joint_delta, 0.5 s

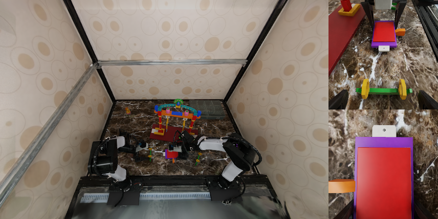R joints 46 97 43 -16 -20 -41, 188 -32 18, -1 49 -87, 100 0 -2, 67. L joints 8 88 32 -43 59 102, 188 182 65, 1 -86 -51, -100 0 -1, 90. Camera -126 71 897, 65 -2 -76, -2 -100 0

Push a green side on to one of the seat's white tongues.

R500500500500500500486 L482488490550503463501
